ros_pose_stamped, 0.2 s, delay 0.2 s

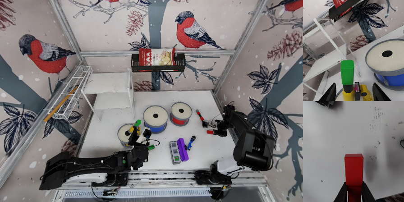R 261 -386 82, 10 5 -99, 97 -25 9, 21. L 211 126 230, 100 -2 -9, -6 -86 -50, 52. Camera -124 59 879, 65 -1 -76, -1 -100 0
right_pose: {position: {x: 0.2610, y: -0.3856, z: 0.0825}, orientation: {x: 0.787, y: 0.614, z: 0.055, w: 0.013}}
right_gripper: {position: 0.0214}
left_pose: {position: {x: 0.2106, y: 0.1257, z: 0.2304}, orientation: {x: -0.713, y: 0.197, z: -0.651, w: 0.169}}
left_gripper: {position: 0.0518}

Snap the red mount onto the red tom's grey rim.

right_pose: {position: {x: 0.2604, y: -0.3311, z: 0.1079}, orientation: {x: 0.701, y: 0.703, z: 0.099, w: 0.066}}
right_gripper: {position: 0.0000}
left_pose: {position: {x: 0.1990, y: 0.1077, z: 0.2209}, orientation: {x: -0.785, y: 0.256, z: -0.558, w: 0.081}}
left_gripper: {position: 0.0517}
